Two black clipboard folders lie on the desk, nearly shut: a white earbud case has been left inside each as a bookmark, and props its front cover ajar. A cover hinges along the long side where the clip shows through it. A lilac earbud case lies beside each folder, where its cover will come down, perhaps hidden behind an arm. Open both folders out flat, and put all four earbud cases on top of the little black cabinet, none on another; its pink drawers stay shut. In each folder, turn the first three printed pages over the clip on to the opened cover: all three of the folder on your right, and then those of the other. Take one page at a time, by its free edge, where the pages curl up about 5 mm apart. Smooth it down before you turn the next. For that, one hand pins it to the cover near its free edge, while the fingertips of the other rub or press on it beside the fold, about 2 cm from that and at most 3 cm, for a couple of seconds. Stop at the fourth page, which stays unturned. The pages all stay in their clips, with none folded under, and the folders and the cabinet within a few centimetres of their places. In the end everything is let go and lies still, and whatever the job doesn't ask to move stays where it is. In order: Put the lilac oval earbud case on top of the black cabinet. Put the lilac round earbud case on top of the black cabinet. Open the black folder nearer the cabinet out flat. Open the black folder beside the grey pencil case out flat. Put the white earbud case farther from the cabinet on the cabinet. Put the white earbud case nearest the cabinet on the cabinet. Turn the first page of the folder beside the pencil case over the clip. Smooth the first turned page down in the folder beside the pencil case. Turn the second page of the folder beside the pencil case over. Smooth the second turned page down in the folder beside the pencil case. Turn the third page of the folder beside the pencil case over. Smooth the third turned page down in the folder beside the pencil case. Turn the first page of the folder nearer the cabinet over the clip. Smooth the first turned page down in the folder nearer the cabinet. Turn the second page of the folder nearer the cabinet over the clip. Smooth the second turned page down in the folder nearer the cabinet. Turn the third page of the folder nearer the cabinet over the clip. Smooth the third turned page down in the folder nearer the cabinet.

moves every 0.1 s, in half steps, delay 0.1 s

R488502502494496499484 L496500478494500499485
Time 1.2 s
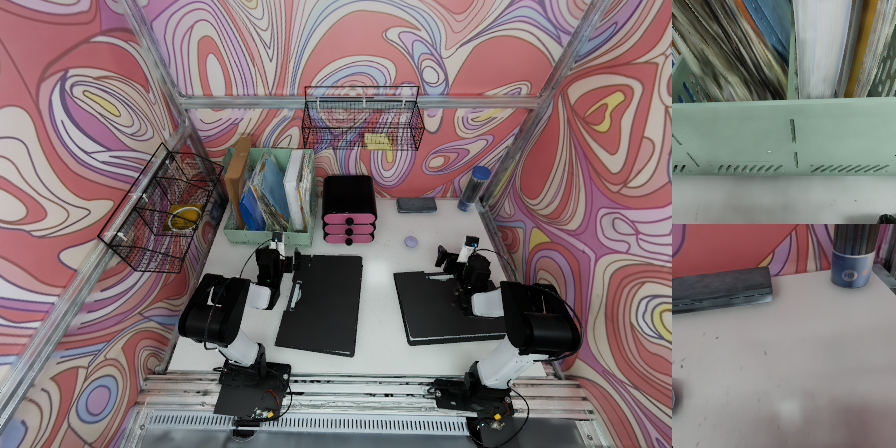C550 R598700387512531594599507485095 L445704392499538593599510497095

R476502504489492498484 L490500457489498498485
R459502509481488497491 L485500429483498495491
R448490517479484496500 L483500414479496494500
R453482519481484495500 L481512418477496494500
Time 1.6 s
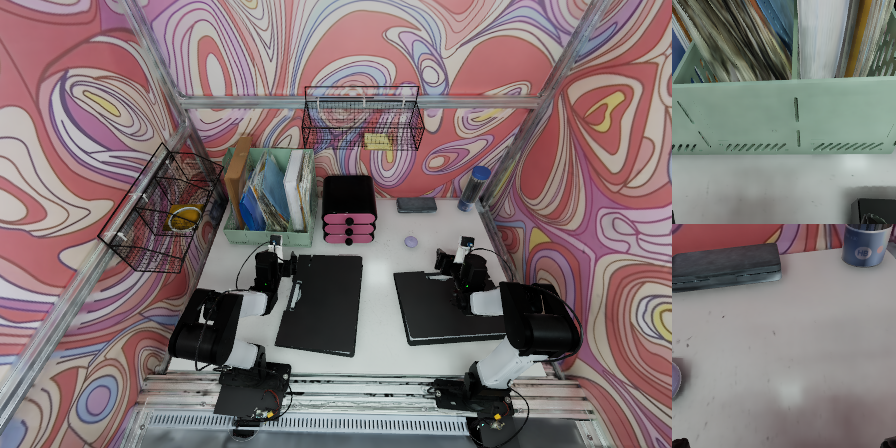C550 R593703388508539592599506489080 L444701384499541591599510497081

R450488515477484494500 L481524414470496493500
R446500508470482493500 L479536406464498494500
R450502505473484495500 L483536418466498494500
R450500505472482493500 L484536413466498494500
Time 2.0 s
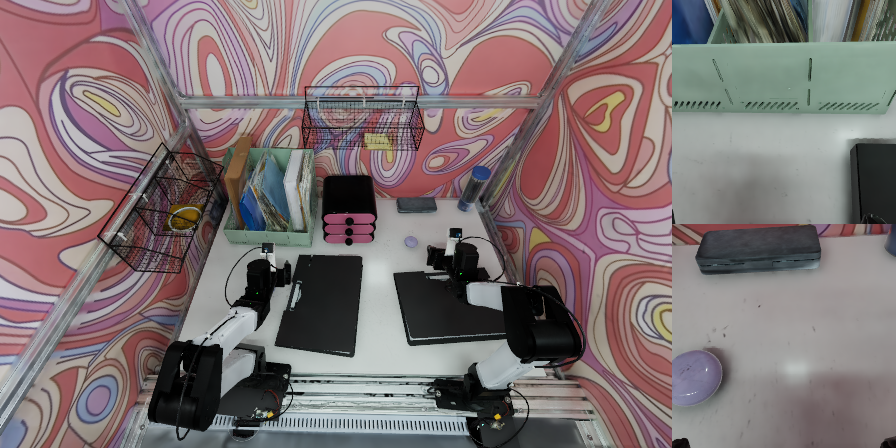C550 R586702390502548587600503496080 L441699374498547588600507498081

R448500505470482493500 L485542405462498493500
R452496505475482494500 L487538417466498494500
R454498504477484494500 L488534419468498493500
R461510499475484494500 L491536424468500493500
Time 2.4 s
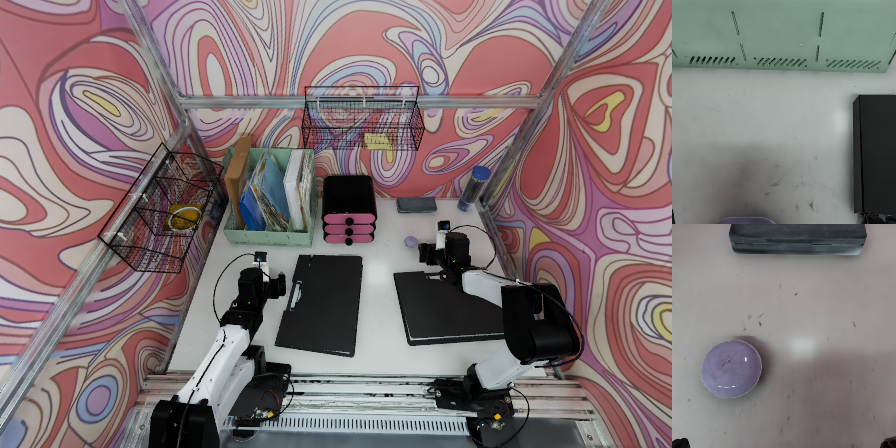C550 R579701392496558581600501504080 L438699363499555583600505499081

R461512499475486494500 L491528428471498495500
R465512500477486496500 L493516440477500494500
R473512497483490497500 L499506458483500495500
R479510498485492497500 L496500468487500496500
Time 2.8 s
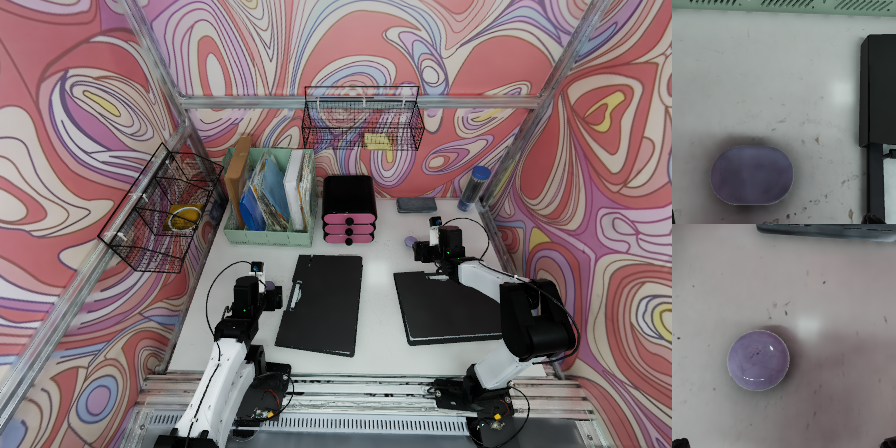C550 R574702393493566575600500509080 L436703353499565576600503500081

R482508499489492498500 L499496474491502497500
R482502503491492497500 L498490476495500497500
R483498505493492497500 L498486480497502496500
R483498505493492497500 L499486482497502496500
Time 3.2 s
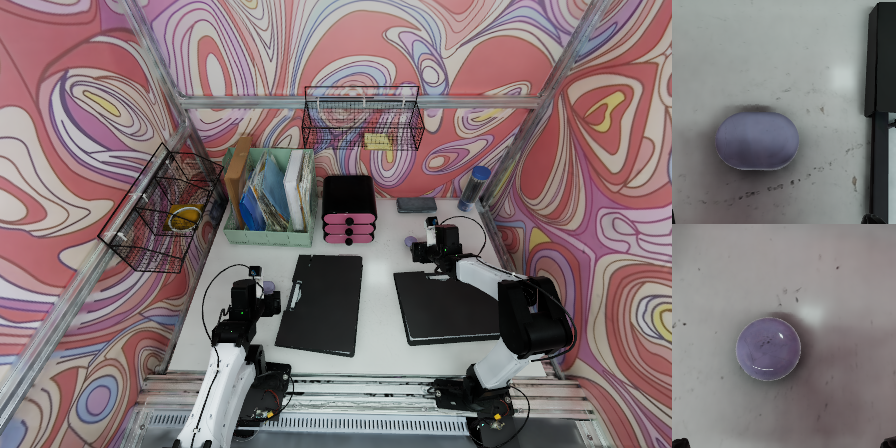C550 R572703392492570571599500511080 L436705349499569572600501500081

R481496505494492499500 L499486482496502499500
R482498503494492499500 L501486484
R484498503496494499500 L502484489
R489498504 L501484496
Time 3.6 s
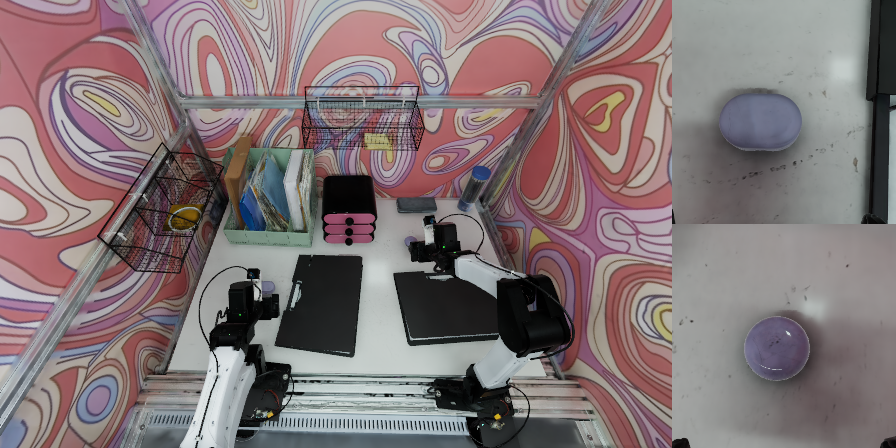C550 R570703393491572569599500513080 L435705346499572570600500501081

R491496504 L502484500
R493494505 L500482502
R491494506 L501480504
R493494505 L501480504
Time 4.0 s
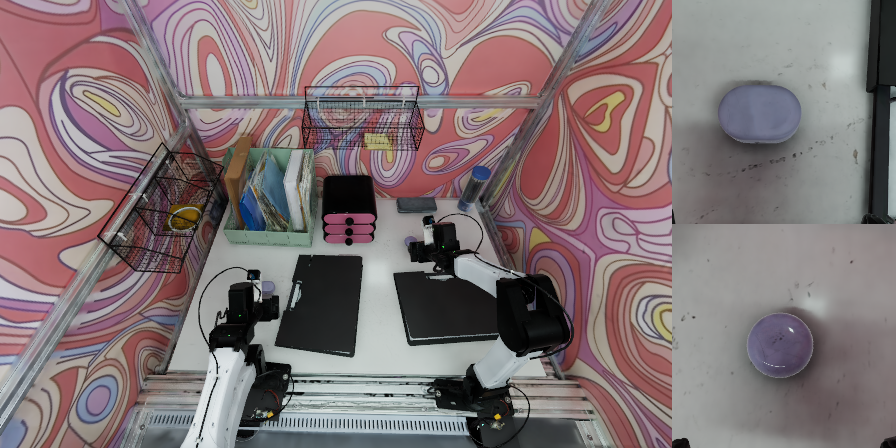C550 R570703393491573568599500514080 L435706345500572569600500500081

R494498503 L501482504
L500490502
hold
hold
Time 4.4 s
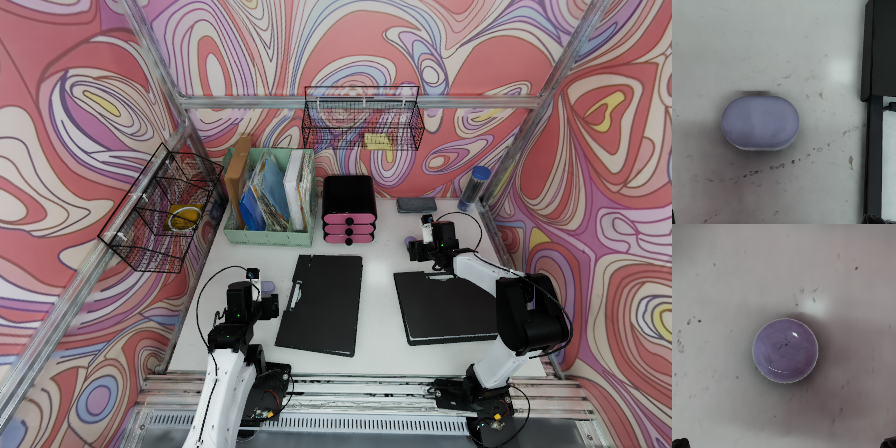C550 R569703393490573568599500515080 L435703346500571571600500500081

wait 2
R496508523504500501500 L499502504500490500500
R492518546509500503500 L498504511500482500500
R488528569514500501500 L495506515502472500500
R486526582521500502500 L485506521502462502500
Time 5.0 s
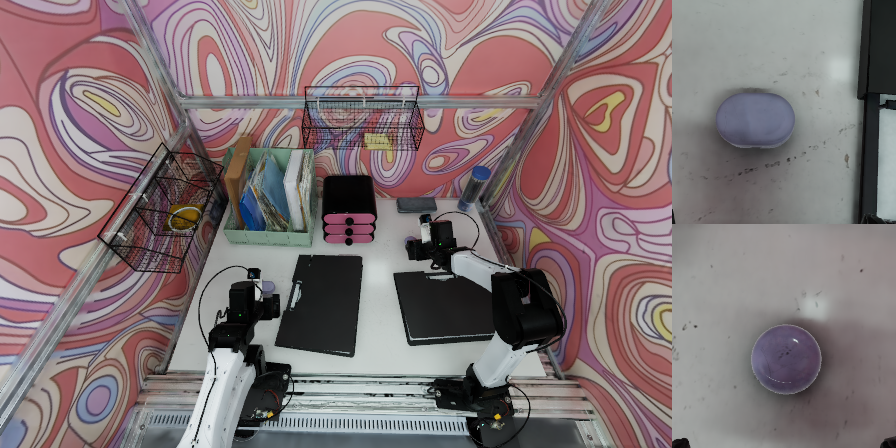C550 R568706396490573568599500515080 L437704346499572569600500501081

R486518590525500504500 L478502526506454501500
R487522577525500504500 L475502529509446503500
R491532561523500504500 L473500533511438502500
R494536536517500503500 L472496536514434501500
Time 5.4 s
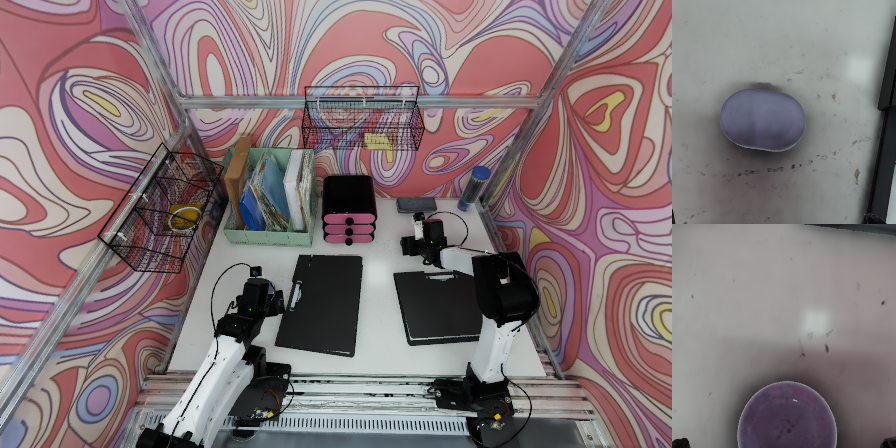C550 R567716408489568572599500515080 L436707348486575565598502519081

R496532523513500502500 L470490538517430503500
R499512514511500502500 L470488538521428502500
R499500508509500503500 L472488537521430502500
L473492533521430504500
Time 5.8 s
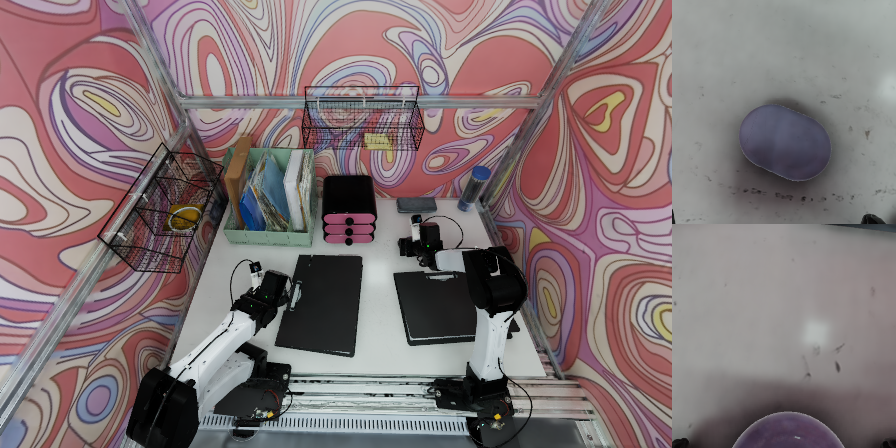C550 R566719411488565575599500516080 L435709353466575557589505546081

L474494527519432505500
R502504498 L476494525519432507500
R504506497 L473498519516434507500
R503506495 L472504511512434510500
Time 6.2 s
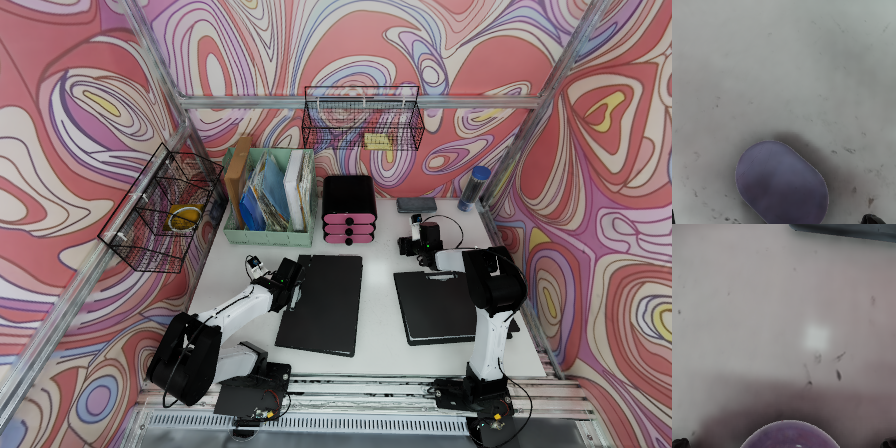C550 R566719411488564576599500516080 L434709358452572549573502568081

R503508495 L470506505508436511500
R503508495 L470508501504438511500
R502504498 L469508499502438514500
R502502498 L468520490500450514500
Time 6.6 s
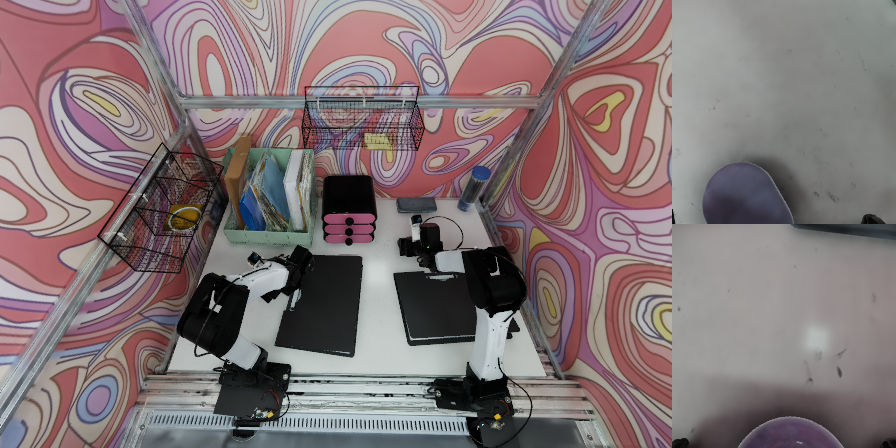C550 R566720411488564576599500516080 L434711365439571534547498588081

L466528480499462514500
L468530471497474515500
L473526476495482515500
L476522480495488515500
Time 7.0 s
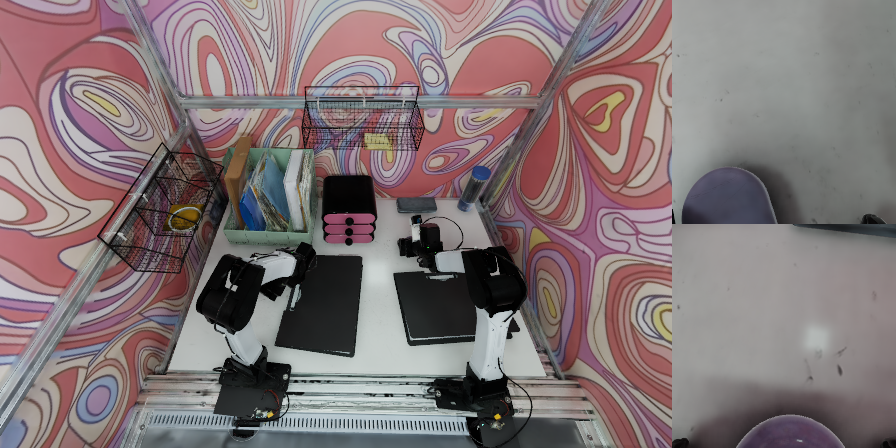C550 R566720411488564576599500516080 L433715365435571526534497594081

L478518482495492515500
L479516483497496515500
L481518485497498515500
L481520483495498515500
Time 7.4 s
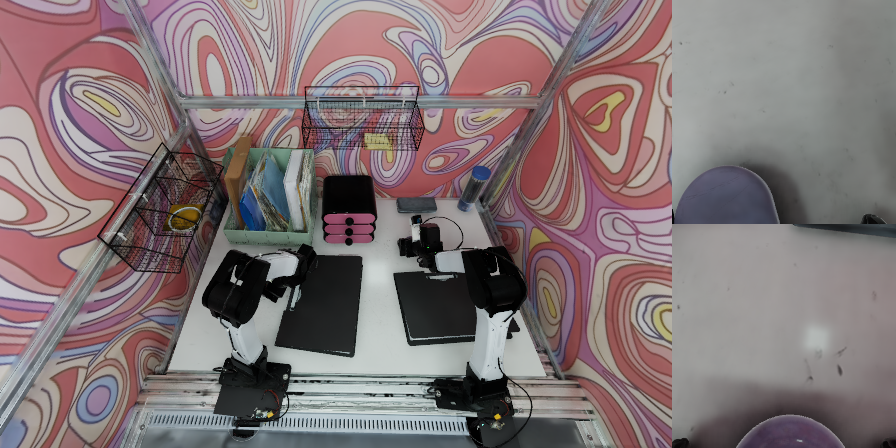C550 R566720411488564576599500516080 L433718365434571524531496595081

L478518480493498516500
L477514476493498516500
L477508476495498515500
L477506474493498516500
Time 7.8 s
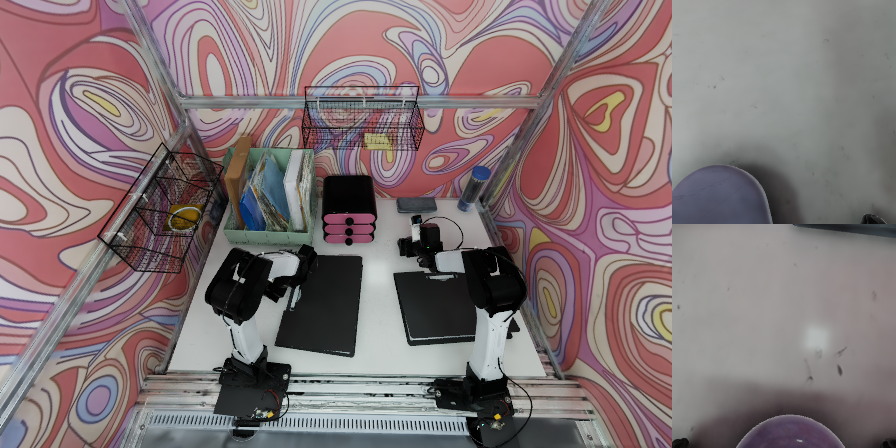C550 R566720411488564576599500516080 L433720366434571524530496595081

L477506474493500516500
L477506474493500516500
L480506477492500514500
L488502488496500509500
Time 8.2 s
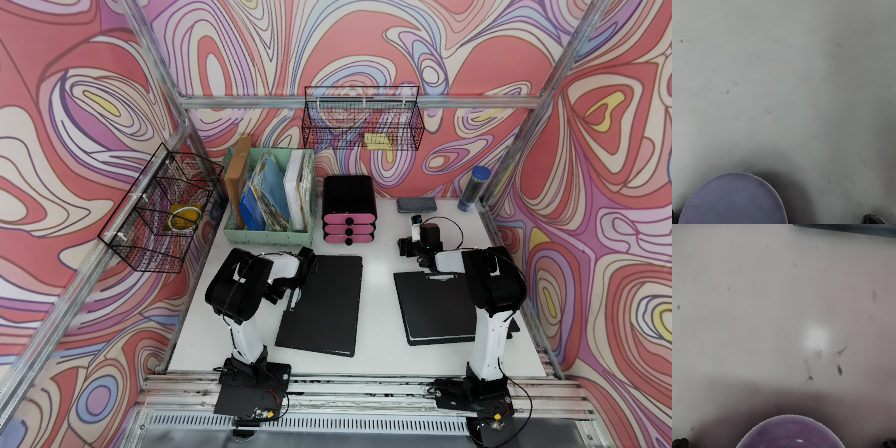C550 R566720411488564576599500516080 L431721364431568523530499595081

L493498493497500505500
L497498494
L497500494
L499500494
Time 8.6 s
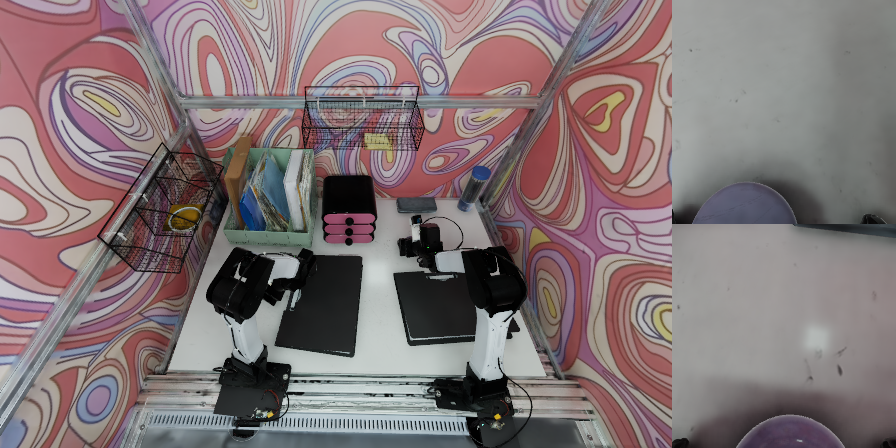C550 R566720411488564576599500516080 L430720363429567522530500595081

L499500496
hold
hold
R502502500500502500465 L502500500500500500460
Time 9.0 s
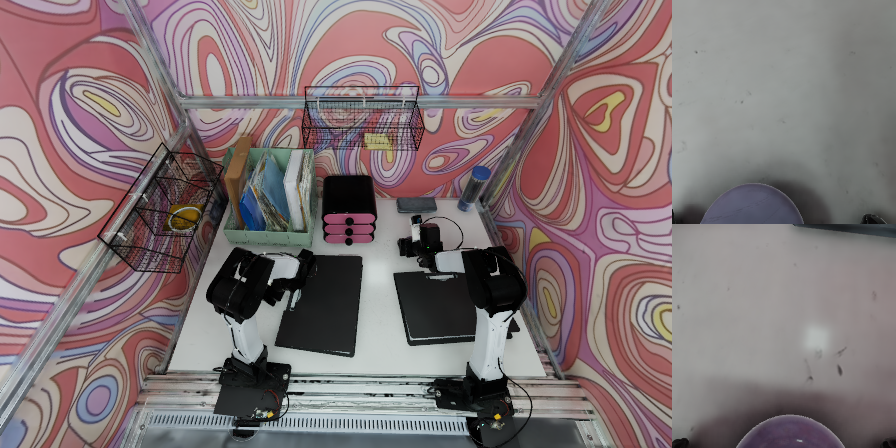C550 R566720411488564576599500516080 L430720363429567522530501595081

R502502500500502500465 L502500500500500500460
R500500500500500500481 L502500500500500500477
R500502500500500500494 L502500502500500500494
R500502500500500500494 L502500502500500500494
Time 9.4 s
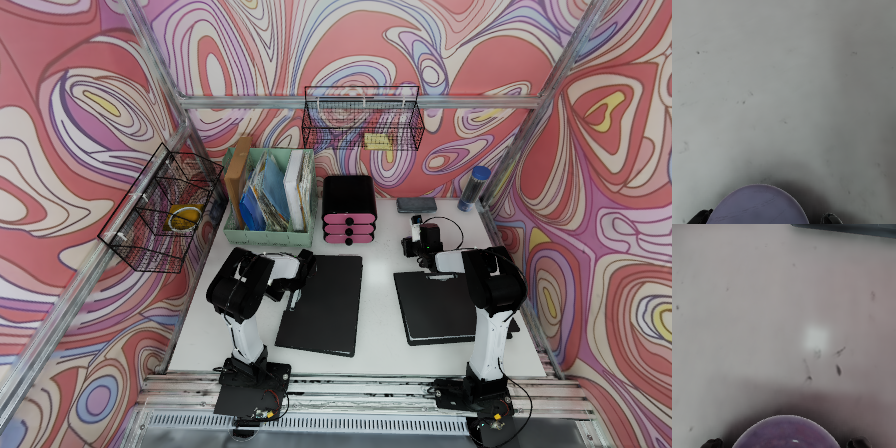C550 R566720411488564576599500516051 L430720363429567521530501595045

R500502500500500500494 L500500502500500500494
R500502500500500500504 L500500502500500500504
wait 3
R500476500 L502474502
R500450500 L503446504
R487408494502498500500 L521412517502514500500
R474368492506494501500 L540388529506526497500
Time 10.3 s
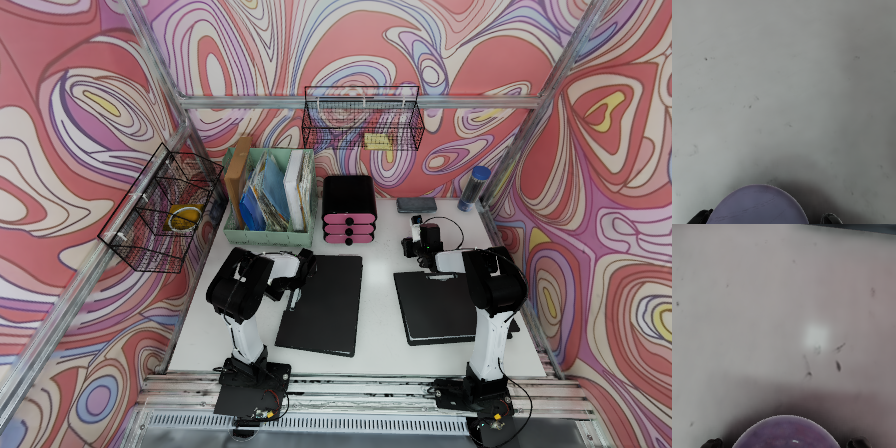C550 R566719410488566575599500516051 L430718363428567520530503595045

R459350499515490503500 L557396536506542499500
R450352505521490504500 L564416537500550502500
R462396505517492503500 L564436537497554507500
R478436504511496502500 L565440543499554506500
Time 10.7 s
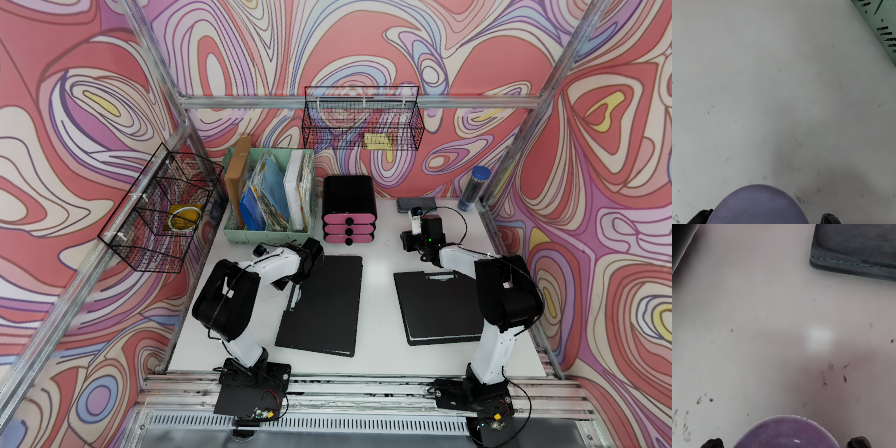C550 R560703407484563576598500520051 L440703368436567537550501586045

R492454510509498503500 L568434549505556503500
R494452513511500502500 L571430556510556500500
R493448516513500504500 L576428560512558498500
R493448518515500503500 L580428561511558496500
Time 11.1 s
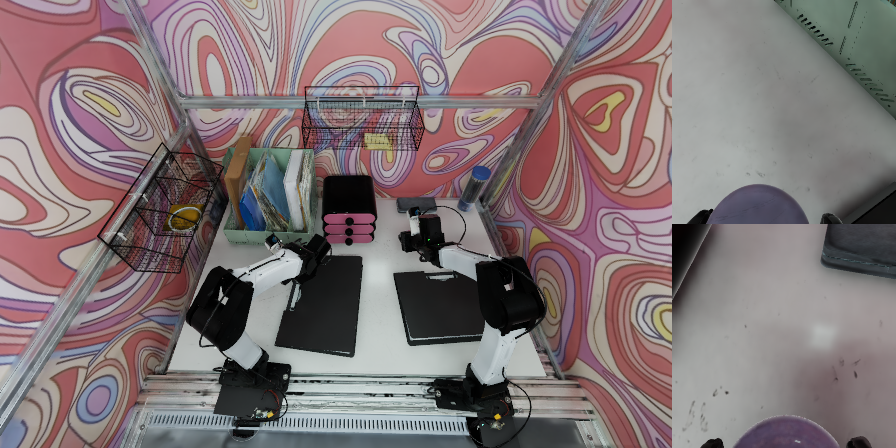C550 R560704406484565574598500520051 L447698372444566549569505572045

R493448518515498503500 L584428562511560494500
R494454513513498502500 L588426561511560492500
R496468511509498503500 L590424561513562492500
R497486507 L594422562512564490500
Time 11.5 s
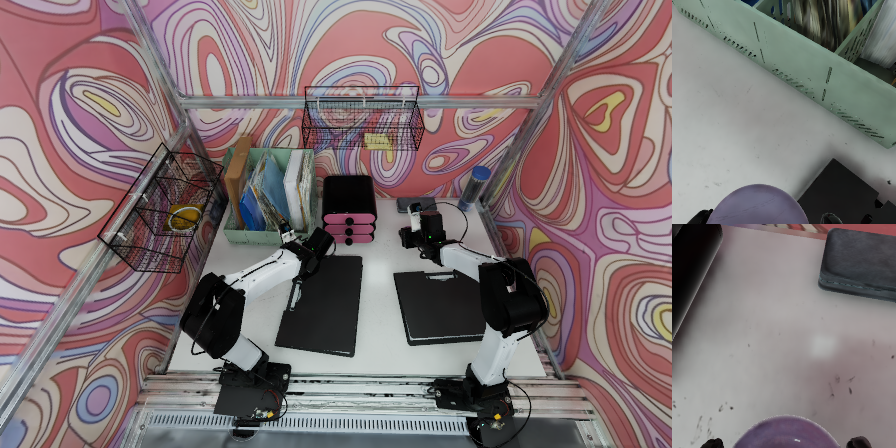C550 R560699408484561577598501520051 L456691378457566562585507552045

L596420560512564490500
R498504500 L598416562514564487500
R498504500 L600412561516564487500
R500506500 L600410561516564487500
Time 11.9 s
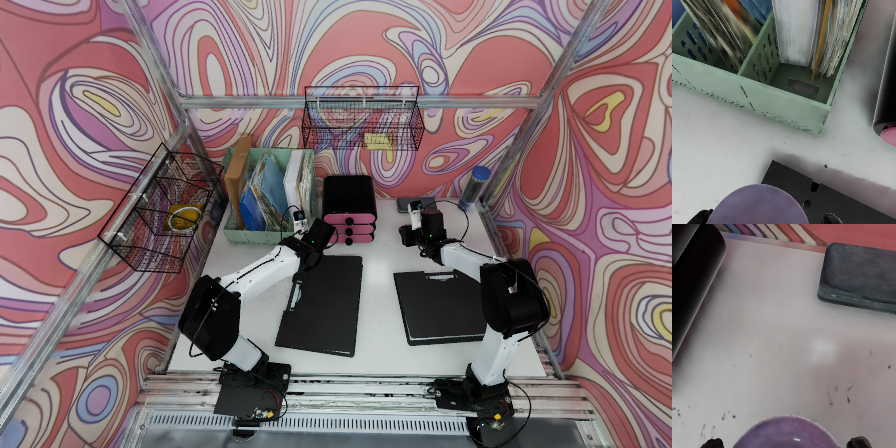C550 R560697408483560578598501520051 L467685385476568569596507526045

R500506500 L601410563516564487500
R500506500 L599414568516562487500
R500506498 L579434557514550489500
R500506498 L574442564514544489500
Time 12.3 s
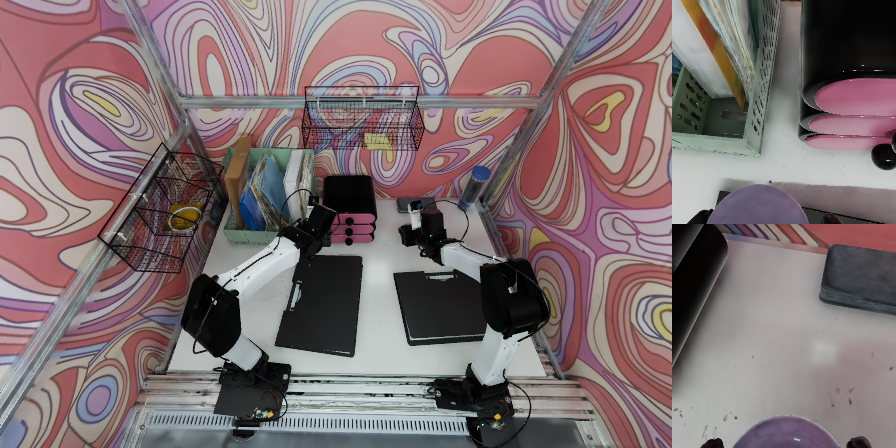C550 R559697409483560578598501521051 L479676393499568573600505497045

R502506498 L574444572514540489500
R500506498 L574438582516538487500
R500506498 L569442591516530487500
R502506498 L562448595516524487500
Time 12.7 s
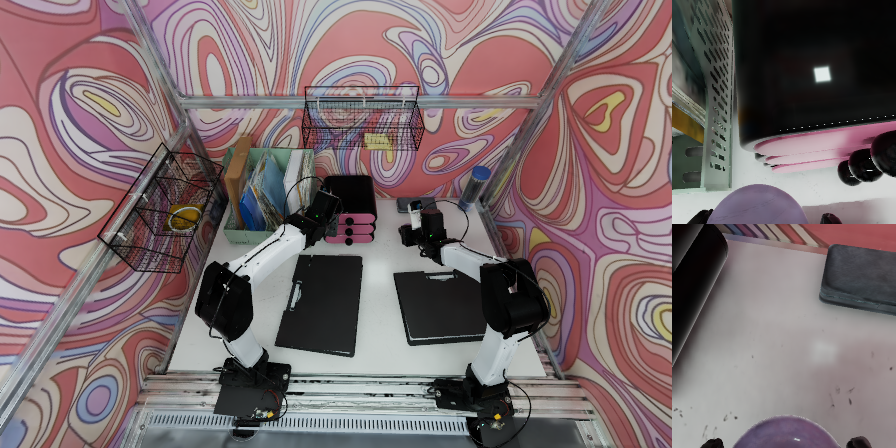C550 R559697409483560578598501521051 L487674402510569572598504482045

R502506498 L553456590516520489500
R502506500 L544464590514516489500
R502506500 L541468590512512490500
R500506498 L539464591514510489500
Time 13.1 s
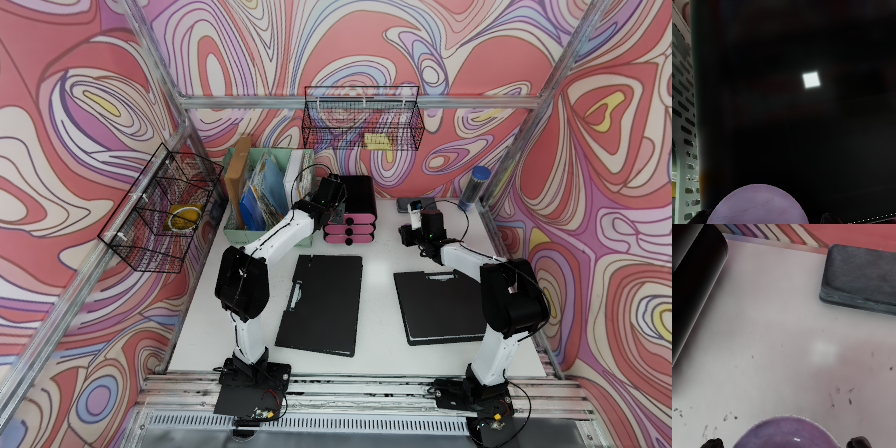C550 R559697409483560578598501521051 L492674416514568572598503478045

R500506498 L534472579512508490500
R502506498 L528476566511508492500
R502506500 L527472558511508492500
R500506498 L523476551511508492500
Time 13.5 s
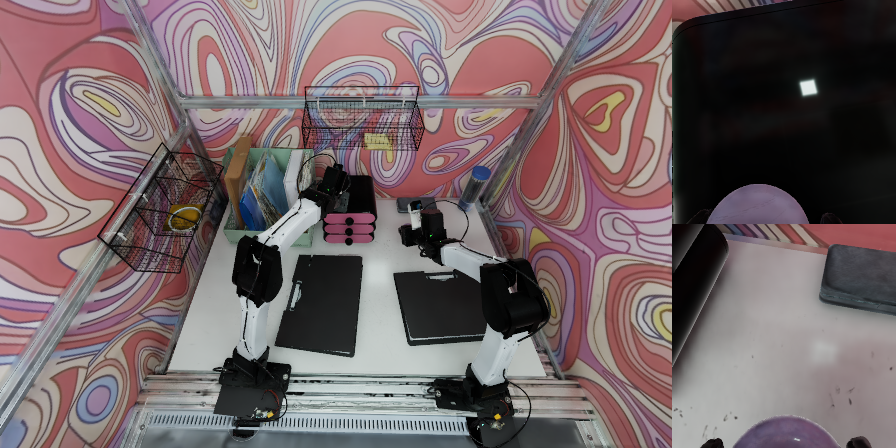C550 R559697409483560578598501521051 L495674426515567573597503478045

R502506498 L520474543511508492500
R500506498 L517474538509508492500
R500506498 L517476536511508492500
R502506500 L516480534510506490500
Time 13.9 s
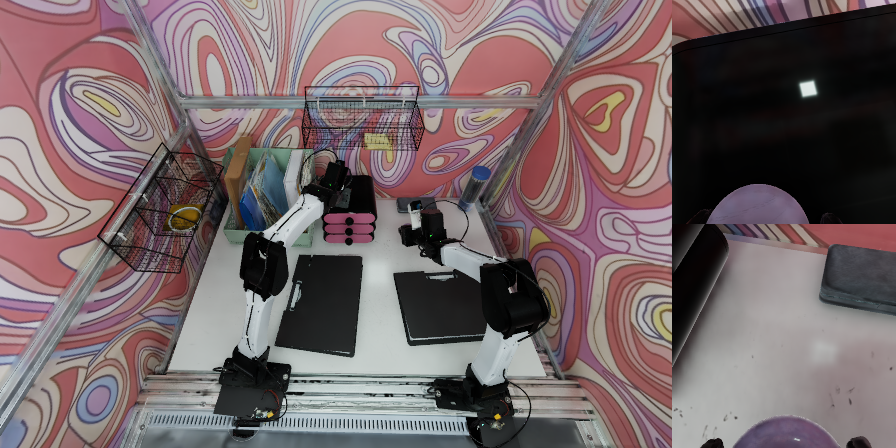C550 R559697409483560578598501521051 L496674429515567573597503477045

R502506500 L518482531510506490500
R500506500 L518484533511506492500
R500504500 L516486532509506492500
R502504500 L515486526509506492500
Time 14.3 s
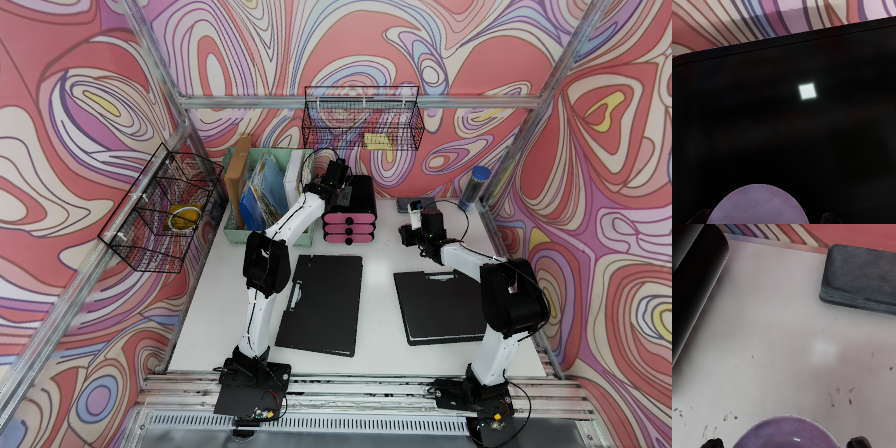C550 R559697409483560578598501521051 L497674432515567573597503477045

R500504498 L512486522509506492500
R500502500 L511486518509506492500
L511486518509506492500
L511486518509506492500
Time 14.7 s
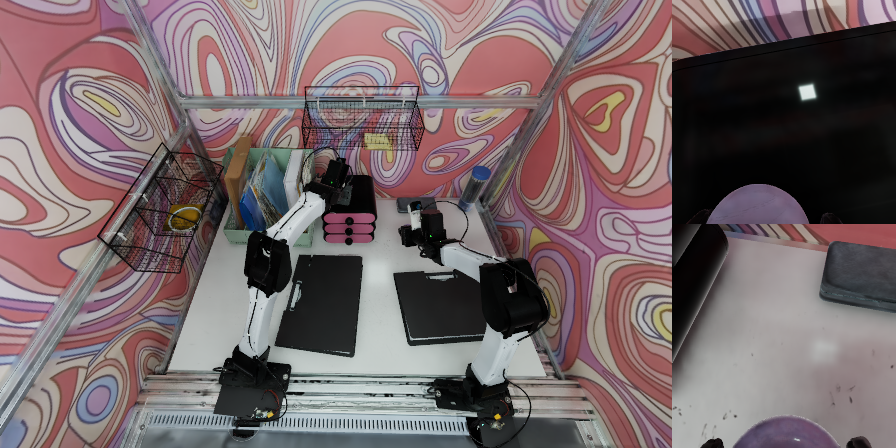C550 R559698408483560578598501521051 L497674432515566573597503477045

L511486518509506492500
L509486519509506492500
L509486517507504495500
L508486511505504495500
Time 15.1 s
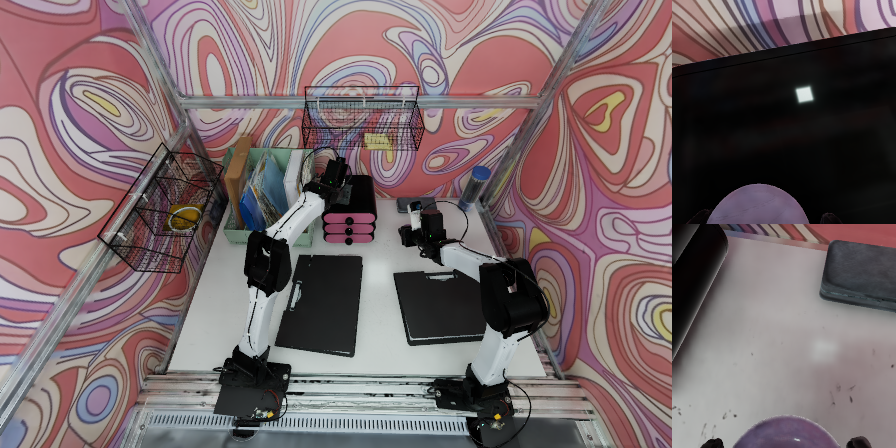C550 R559698408483560578598501521051 L497674434517565574597502476045

L507488507
L505488503
L502488502
L502488502
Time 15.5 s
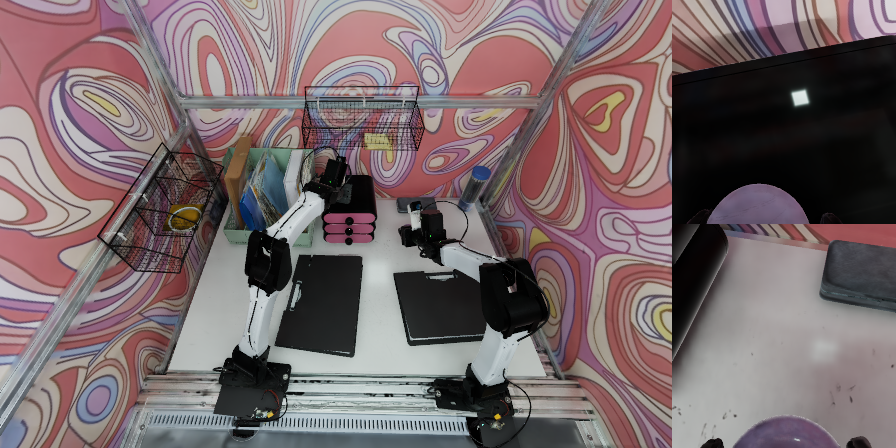C550 R559698408483560578598501521051 L498674435519564574597500474045

L500490500
L500492500
hold
hold
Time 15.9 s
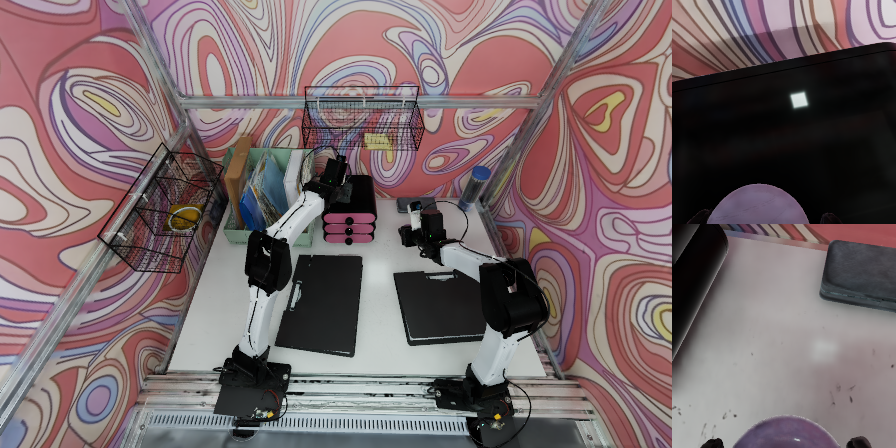C550 R559698408483560578598501521051 L499673435520564574597500474045

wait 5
R491474504504496501500 L500492498502500500514
R481452509508492501500 L499486496502500500512
R472424515513486504500 L499484492500500500508
R463402519517482505500 L498480486
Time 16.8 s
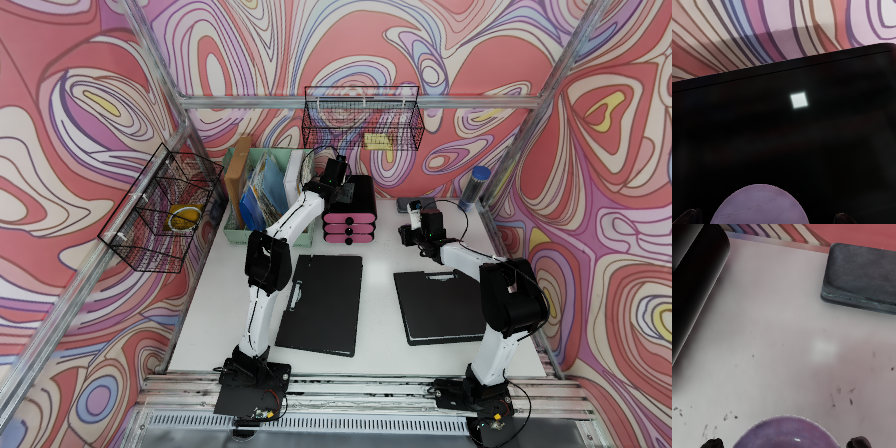C550 R558695410481559578597500523051 L499673435520564575597500474057

R460390517519480507500 L496478480
R469412508515484505500 L496482480
R467408506515484505500 L492478465
R463402507515482505500 L487474450
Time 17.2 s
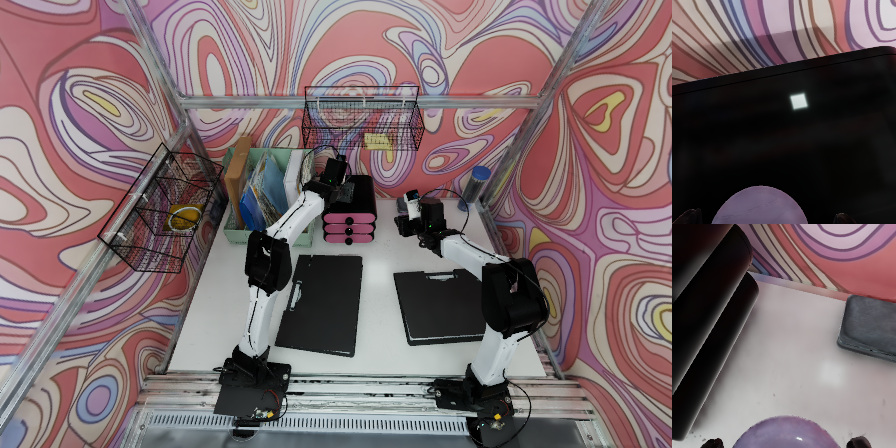C550 R554686413474554580595501530051 L499673435520564575597500474057

R455386512519480507500 L483470438
R443390520519482507500 L481466428
R433408524515484505500 L482466420
R431432525511486504500 L484472420
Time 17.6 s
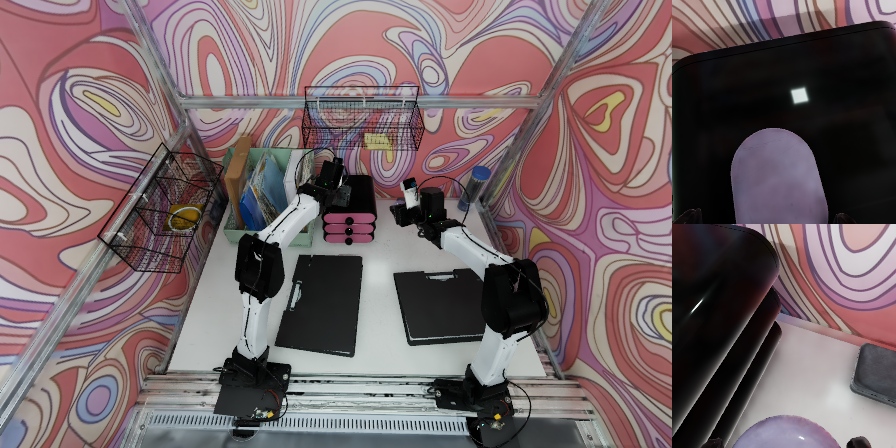C550 R548672417468547582593500537051 L495671427520565573597500474057

R430472529502490502500 L483474418
R432504528496494501500 L481476416506496499500
R434514530496496499500 L476482411504496499500
R435510532 L481486408502494502500
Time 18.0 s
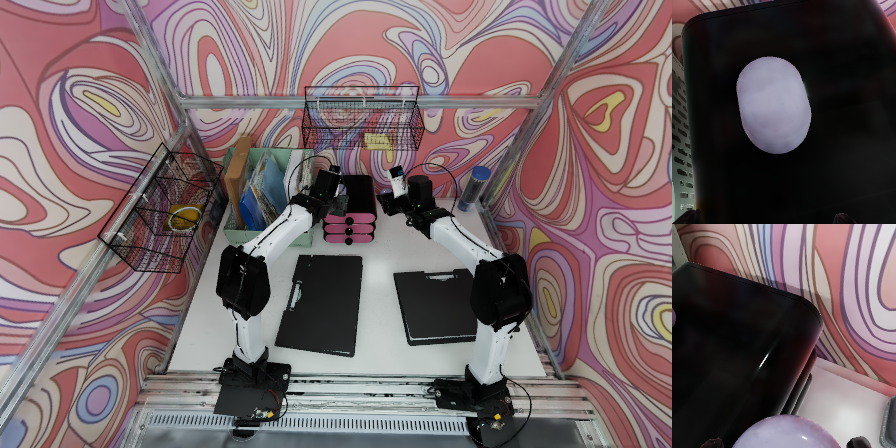C550 R536666422461542582590500543051 L493668414520565573596501473057

R439504535 L485490407501494504500
R442498537 L491498406499492506500
R446502536498506502500 L498514407496490511500
R447506534496506503500 L501530406493488518500
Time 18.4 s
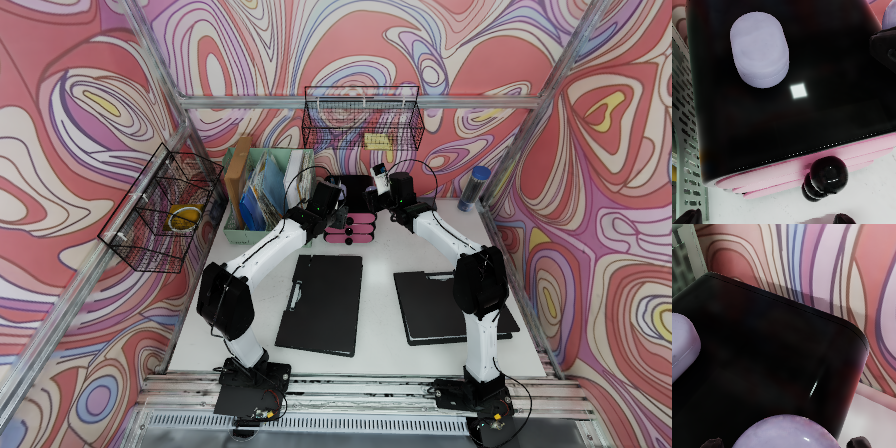C550 R524668428460543581589498545051 L493665400520563575596502473057

R449510532496506503500 L502540408490486522500
R463512523496506503500 L500548407486484525500
R477514516496506503500 L494548408487482527500
R486512511496506503500 L490548408487480529500
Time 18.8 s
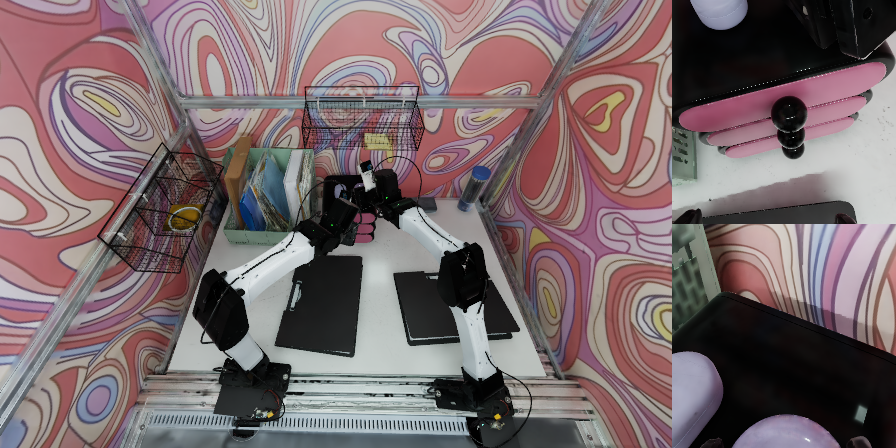C550 R515669433460542581589498545051 L499669387515567573596508473057

R494504509496506503500 L490550408487480529500
R497498507498506502500 L488552409487480531500
R498496502498506502500 L488554413488480533500
R498496502 L491554416488480535500
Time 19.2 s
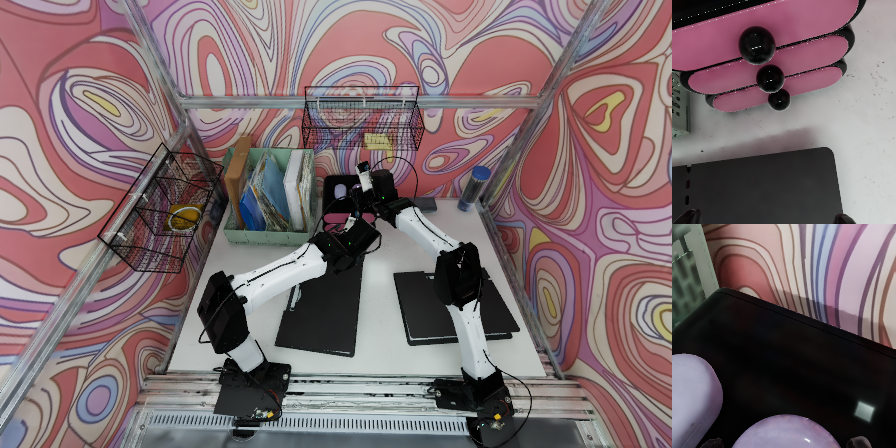C550 R514671434461544581590498544051 L504674371505572569596517476057

L491548418490480534500
R498496502 L489542419492480534500
L485542417492480534500
L483542418494480536500
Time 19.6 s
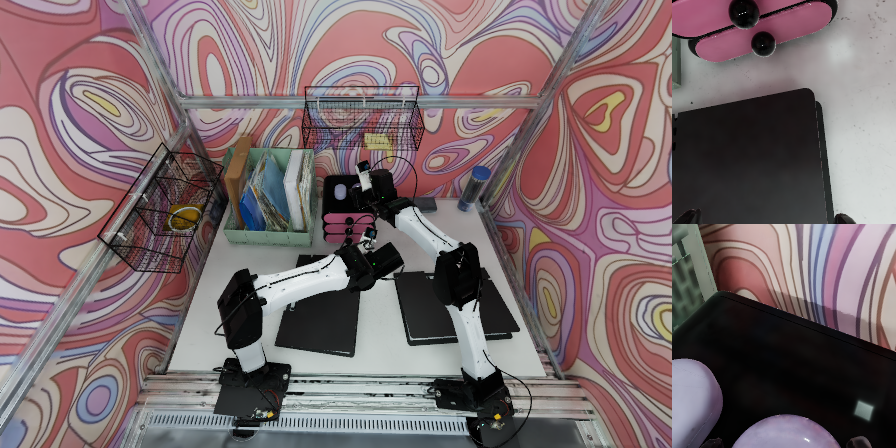C550 R514670434462544582590499543051 L510681358494576565594526479057

L482542422495482538500
L474548434497484537500
L467550449498486537500
L461548462502488536500
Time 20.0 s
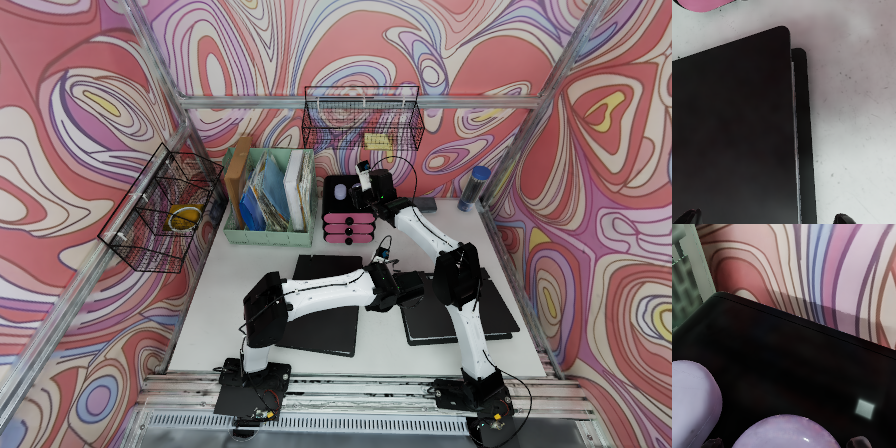C550 R514671434462544582591500542051 L514689347483578561592534482057

L463540472504490534500
L466522482505492528500
L466516490505494526500
L465512496506496523500
